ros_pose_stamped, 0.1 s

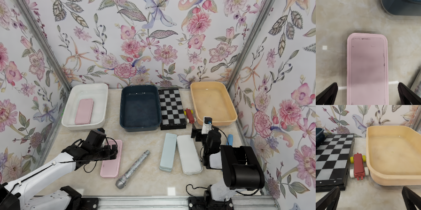R 372 -314 99, 96 -1 -28, 0 -100 1, 94. L 231 188 76, 45 -18 -87, 0 -98 20, 92. Camera -138 -58 888, 64 -1 -77, -1 -100 1
right_pose: {position: {x: 0.3716, y: -0.3143, z: 0.0988}, orientation: {x: 0.800, y: 0.002, z: 0.601, w: 0.006}}
right_gripper: {position: 0.0936}
left_pose: {position: {x: 0.2308, y: 0.1880, z: 0.0756}, orientation: {x: 0.968, y: 0.022, z: 0.231, w: 0.097}}
left_gripper: {position: 0.0922}

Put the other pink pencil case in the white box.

right_pose: {position: {x: 0.3716, y: -0.3143, z: 0.0989}, orientation: {x: 0.799, y: 0.002, z: 0.601, w: 0.006}}
left_pose: {position: {x: 0.2282, y: 0.1867, z: 0.0703}, orientation: {x: 0.964, y: 0.028, z: 0.248, w: 0.095}}
left_gripper: {position: 0.0936}
